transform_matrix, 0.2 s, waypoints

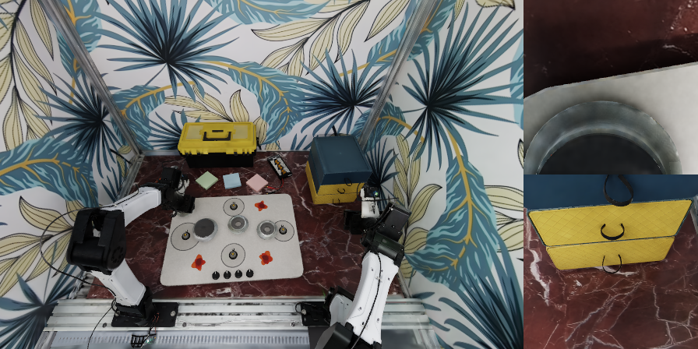R 264 -393 207, 79 -2 -61, -2 -100 1, 75. L 382 248 50, 34 -4 -94, -13 -99 0, 73. Camera -113 -64 888, 62 -1 -78, -1 -100 1
right matrix: 0.607 -0.020 0.795 0.264 -0.004 -1.000 -0.022 -0.393 0.795 0.011 -0.607 0.207; gripper: 0.075
left matrix: 0.932 -0.134 0.336 0.382 -0.126 -0.991 -0.045 0.248 0.339 -0.001 -0.941 0.050; gripper: 0.073

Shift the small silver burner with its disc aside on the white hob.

right gripper: 0.076
left matrix: 0.932 -0.132 0.338 0.381 -0.127 -0.991 -0.038 0.250 0.340 -0.007 -0.940 0.043; gripper: 0.072
